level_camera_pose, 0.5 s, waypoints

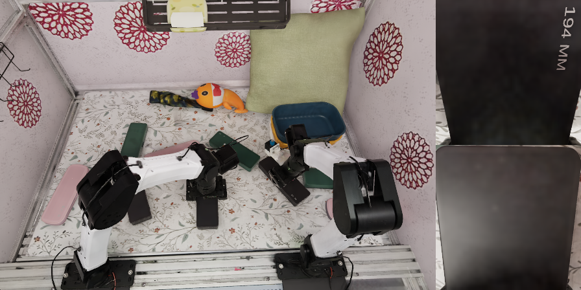R 224 814 436, -11 98 19, 82 -2 57, 69. L -36 808 357, 0 100 4, 100 0 4, 77. Camera 838, 0 82 57, 100 0 0
R556703359489598519582498557069 L491702339500600504600500504077

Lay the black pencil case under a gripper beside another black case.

R553686353492599514587500549028 L462684343492597522599505516093
